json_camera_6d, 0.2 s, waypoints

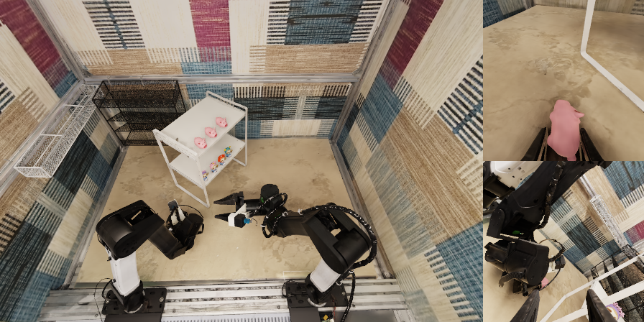R -79 164 761, -100 5 -1, -4 -98 -17, 47. L -272 226 960, -39 -38 84, 90 -35 26, 29. Camera 898, -1 -63 -78
{"right": {"position": [-0.079, 0.164, 0.761], "rotation": [0.022, 0.170, -0.985, -0.044, -0.984, -0.170], "gripper": 0.047}, "left": {"position": [-0.272, 0.226, 0.960], "rotation": [-0.195, -0.858, -0.476, 0.900, -0.349, 0.260], "gripper": 0.029}}

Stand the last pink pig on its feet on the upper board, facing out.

{"right": {"position": [-0.079, 0.164, 0.761], "rotation": [0.022, 0.170, -0.985, -0.044, -0.984, -0.171], "gripper": 0.047}, "left": {"position": [-0.266, 0.223, 0.963], "rotation": [-0.214, -0.857, -0.469, 0.906, -0.353, 0.232], "gripper": 0.017}}
